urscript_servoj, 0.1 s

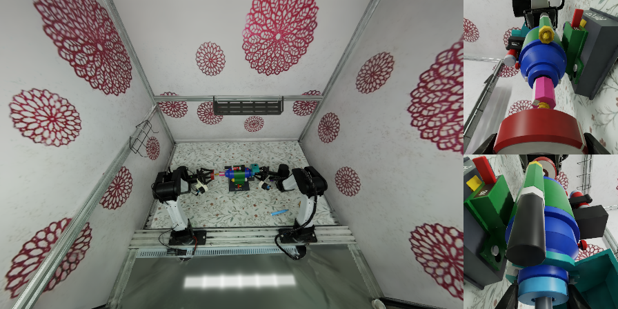R joints 8 116 37 69 -66 -87, 356 -99 105, 27 96 -6, 20 1 98, 39. L joints 9 113 35 60 84 102, 341 190 109, 25 -97 -2, -9 0 -100, 70. Camera -137 65 878, 65 -1 -76, -2 -100 0
servoj([0.1329, 2.0296, 0.6493, 1.1998, -1.1433, -1.5115]) # right
rq_move(148) # right
servoj([0.1655, 1.9748, 0.6163, 1.0508, 1.4659, 1.7779]) # left
rq_move(64) # left

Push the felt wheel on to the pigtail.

servoj([0.1329, 2.0296, 0.6492, 1.1998, -1.1415, -1.5115]) # right
rq_move(255) # right
servoj([0.1091, 2.0382, 0.6018, 1.2772, 1.3817, 1.6354]) # left
rq_move(177) # left
